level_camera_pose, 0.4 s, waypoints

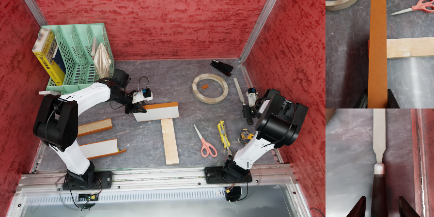R 469 820 505, 10 85 52, 99 -15 4, 42. L -81 735 462, 68 73 3, 6 -1 -100, 22. Camera 848, 1 85 53, 100 -1 0
R617705376510585552599485504042 L480684366568573503506499400022

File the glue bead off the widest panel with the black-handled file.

R617708376510586550599486504042 L480684366568573504506499400000
